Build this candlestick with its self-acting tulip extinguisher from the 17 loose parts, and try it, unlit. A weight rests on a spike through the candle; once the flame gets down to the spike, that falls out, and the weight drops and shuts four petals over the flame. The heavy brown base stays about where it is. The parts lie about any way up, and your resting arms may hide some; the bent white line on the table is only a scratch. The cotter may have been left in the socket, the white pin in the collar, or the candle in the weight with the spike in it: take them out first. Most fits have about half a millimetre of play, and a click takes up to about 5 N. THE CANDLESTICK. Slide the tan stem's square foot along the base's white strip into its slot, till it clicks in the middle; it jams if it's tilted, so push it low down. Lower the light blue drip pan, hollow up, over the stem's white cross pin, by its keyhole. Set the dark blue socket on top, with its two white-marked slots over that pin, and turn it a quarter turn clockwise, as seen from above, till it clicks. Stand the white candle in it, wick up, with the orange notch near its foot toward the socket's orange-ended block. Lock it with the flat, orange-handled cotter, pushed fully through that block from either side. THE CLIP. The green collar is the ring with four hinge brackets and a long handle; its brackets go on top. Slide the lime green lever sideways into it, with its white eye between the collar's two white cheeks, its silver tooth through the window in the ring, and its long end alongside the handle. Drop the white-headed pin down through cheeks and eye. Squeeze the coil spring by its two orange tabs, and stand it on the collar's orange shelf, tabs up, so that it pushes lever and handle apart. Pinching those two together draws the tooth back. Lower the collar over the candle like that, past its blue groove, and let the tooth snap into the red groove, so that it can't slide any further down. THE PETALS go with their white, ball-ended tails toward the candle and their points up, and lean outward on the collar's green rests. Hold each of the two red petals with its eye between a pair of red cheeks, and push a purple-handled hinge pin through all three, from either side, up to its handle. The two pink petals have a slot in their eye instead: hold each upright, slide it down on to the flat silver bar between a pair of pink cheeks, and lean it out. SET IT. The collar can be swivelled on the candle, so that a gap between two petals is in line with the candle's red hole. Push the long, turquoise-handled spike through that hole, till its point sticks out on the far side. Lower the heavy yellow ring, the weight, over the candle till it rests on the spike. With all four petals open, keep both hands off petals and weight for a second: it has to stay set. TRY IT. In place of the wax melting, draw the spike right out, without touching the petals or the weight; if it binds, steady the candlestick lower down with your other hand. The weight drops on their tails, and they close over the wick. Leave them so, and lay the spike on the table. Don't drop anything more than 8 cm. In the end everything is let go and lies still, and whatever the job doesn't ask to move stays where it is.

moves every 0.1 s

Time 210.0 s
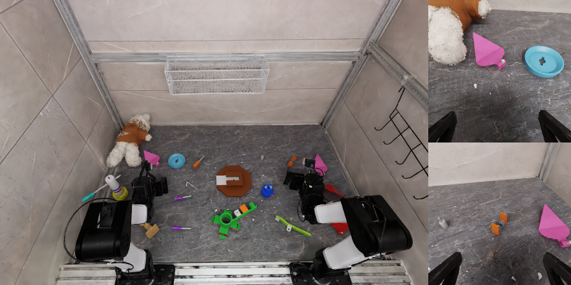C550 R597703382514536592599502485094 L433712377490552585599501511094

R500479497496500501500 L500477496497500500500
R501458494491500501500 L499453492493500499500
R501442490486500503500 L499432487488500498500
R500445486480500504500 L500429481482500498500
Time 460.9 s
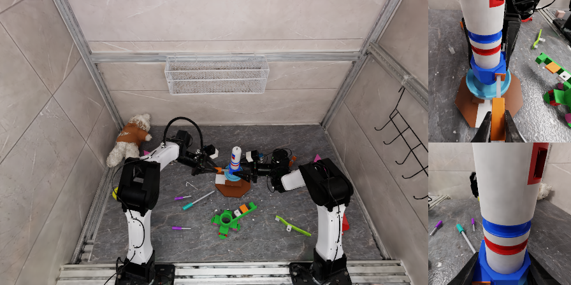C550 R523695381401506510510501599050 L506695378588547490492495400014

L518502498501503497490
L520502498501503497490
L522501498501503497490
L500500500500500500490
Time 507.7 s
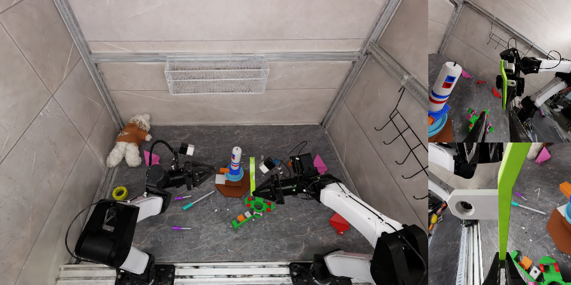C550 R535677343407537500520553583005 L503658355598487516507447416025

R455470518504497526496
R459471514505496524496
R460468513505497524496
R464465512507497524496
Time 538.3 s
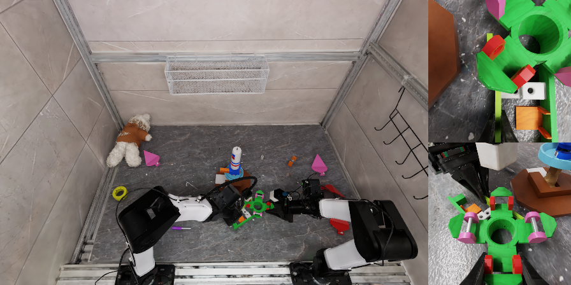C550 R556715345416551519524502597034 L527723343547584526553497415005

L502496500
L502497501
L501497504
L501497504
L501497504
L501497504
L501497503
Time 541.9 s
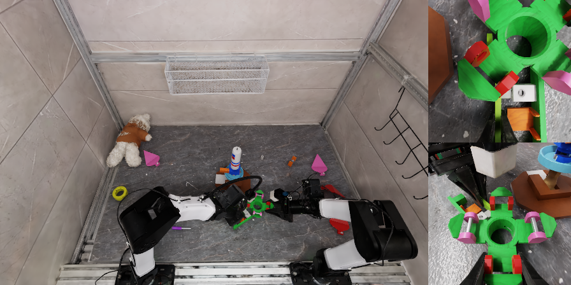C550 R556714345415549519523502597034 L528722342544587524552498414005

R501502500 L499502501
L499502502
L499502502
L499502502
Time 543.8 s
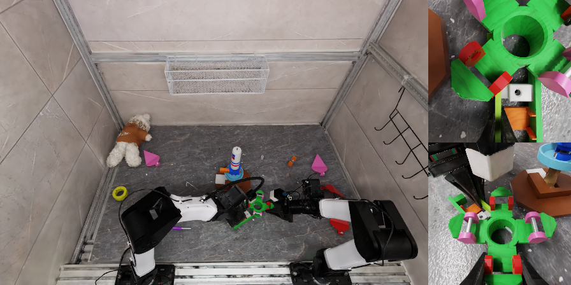C550 R556714345416550519524502597034 L529722341542587525552499414005

hold
hold
hold
hold
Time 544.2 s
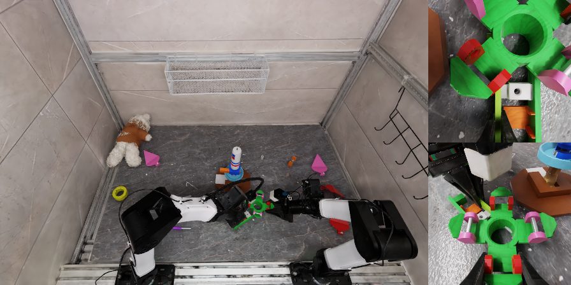C550 R556715345416551519524502597034 L529722341543587525552499415005

hold
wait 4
R499499500501500501518 L500499500500501500514
R499500500500500501518 L500499500500501500514
R500500500500500501514 L500499500500501500511
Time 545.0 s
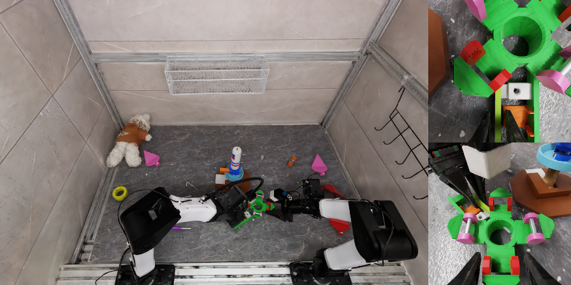C550 R556714345416550520524501597050 L529722341543587525552499415017

hold
L499503500
R499500498 L499503500
R499500498 L499502500
R499501498 L499503500
R499501498 L499502500
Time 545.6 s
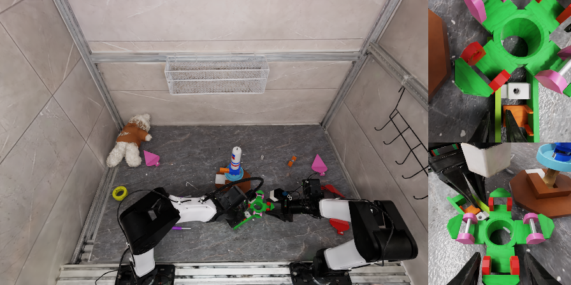C550 R556714345416550520524501597051 L529721341543586525552499414017

R499501498 L499502500
L499502500
L499502500
hold
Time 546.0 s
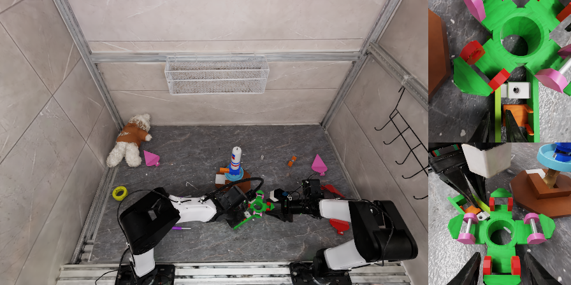C550 R556714345416550520524501597051 L529722341543587525551499414017

hold
hold
R503491499 L496493499
R505481499 L492485497
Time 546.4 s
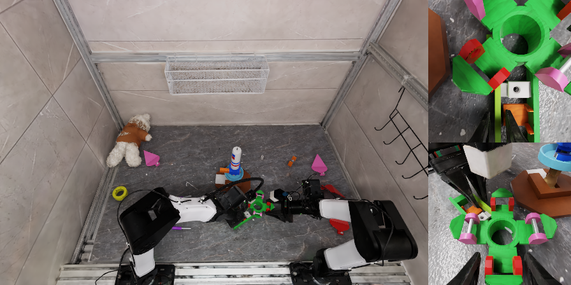C550 R556714344416550519524503597051 L528722341542587525551499414017

R509470514500502500500 L479475501500495500500
R512460532502504500500 L468464505501491499500
R512467542502505501495 L460467511501488499500
R512479542500505501495 L456477512500486501500
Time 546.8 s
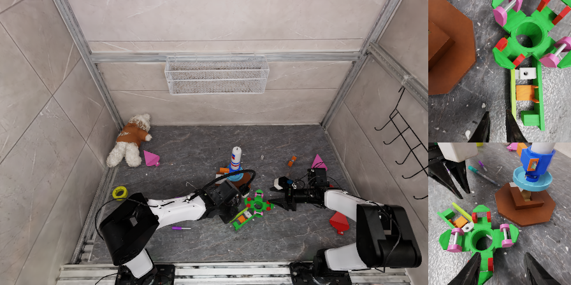C550 R559704355416548525527499596048 L520711343543586529557499418017

R511490539498505501500 L455487511498485502500
R508495527497504501500 L467495506498488503500
R508495531499505501500 L467492508499488502500
R509498537500505501500 L466489510500487501500
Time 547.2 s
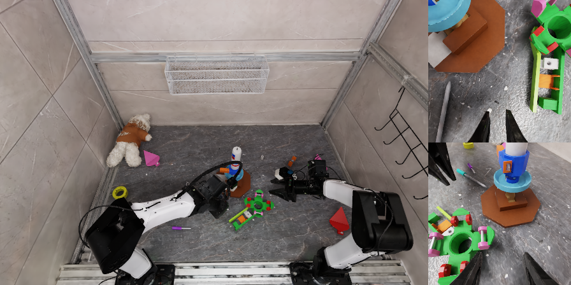C550 R561704364416548526531502595047 L510708346538587532566499425017

R512500547500506501500 L460485513500485501500
R510498538502505501500 L468488510500487501500
R510498538503506501494 L468489510500488501500
R510499540503506501494 L466489510500487501500
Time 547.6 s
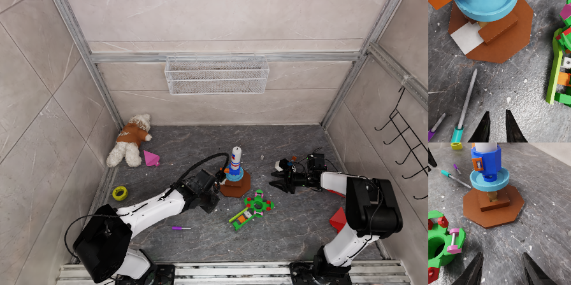C550 R564706374417548529535503594043 L500705350534587536574499433017

R512502549503507501500 L460486512500485501500
R511500540503506500500 L469488509501488501500
R511499539503506500500 L469488508500488501500
R512500542503506500500 L467488510500487501500
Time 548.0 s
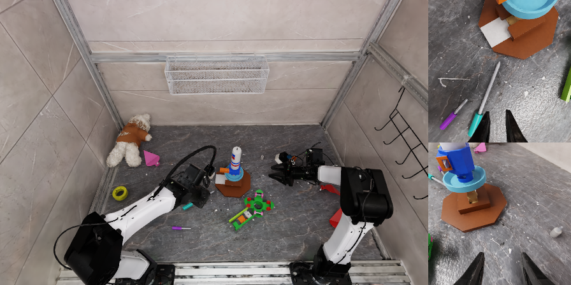C550 R566708385418546533539503592042 L490701354528587540581500442017

R514503551503507500500 L462484513500486500500
R512502540502506500500 L471484512501488500500
R512502539502507500495 L473480512502489500500
R513502542502507500495 L471478513503489499500
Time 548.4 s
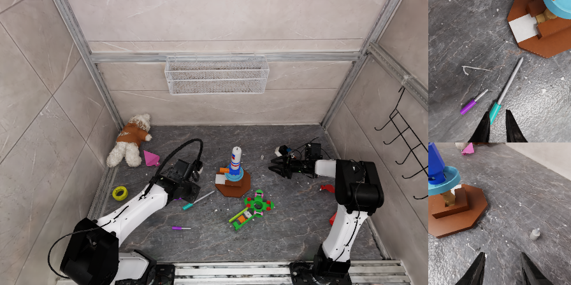C550 R568710396418544537543503590039 L480699357522588541588500453017

R515505551503508499500 L464475516503486499500
R509508543502507499500 L459474518503485500500
R503510532501506498500 L461474517503486500500
R498511525501505498500 L463476516502487500500
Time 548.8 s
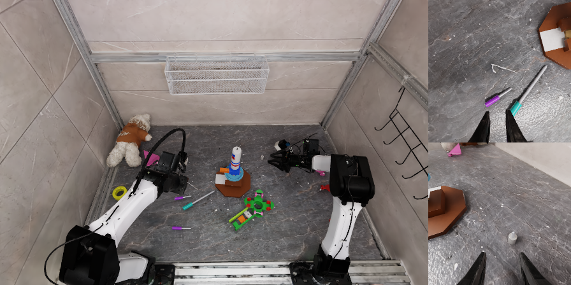C550 R569714406419543540546504589038 L466694363515588546595500468017

R499506521502504498500 L463477514502488500500
R499502516503503497500 L467478513502489501500
R500498513503503497500 L472481511502491501500
R501497512503503497500 L478485509501493501500
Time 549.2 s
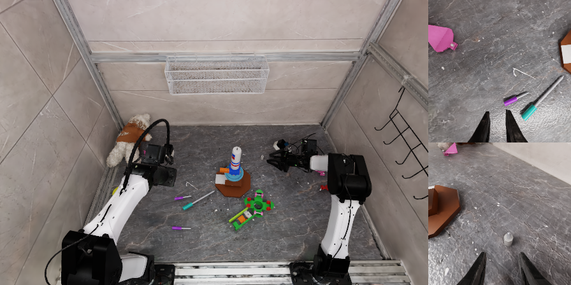C550 R569715408420543541547504588038 L456688367509587549598501480017

R501497511502502497500 L483489508501494501500
R501498510502502497500 L486491507500495501500
R501498509502502498500 L488493506500496501500
R501501505 L488492506501496500500
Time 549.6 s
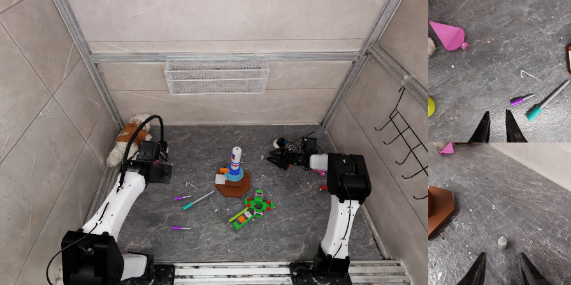C550 R569714410421543543548501587038 L452686368507587548599501485017

R501502502 L489492506501496500500
R500502501 L490492506501497501500
L492492507501497501500
L491493507501497501500
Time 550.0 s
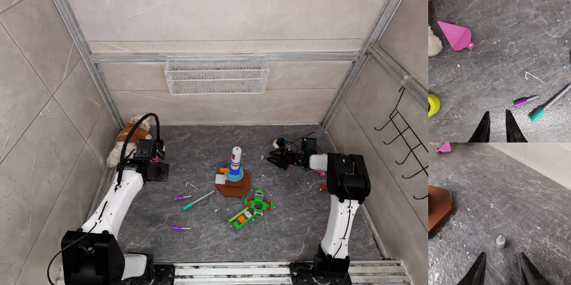C550 R569715411422544544550501587038 L448685369505587549599501489017

L493494506
L495495505
L498495504
L498495504
L498495504
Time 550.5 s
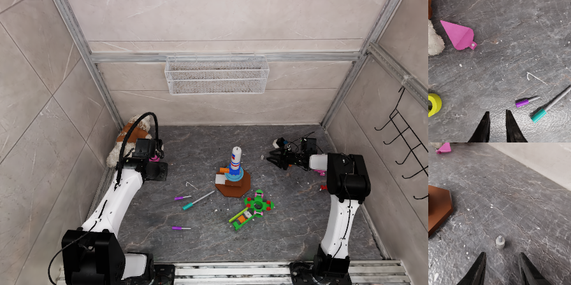C550 R569715411422544544550501587038 L447685369504587548599501490017

L498495504
L499496503
L499497502
hold
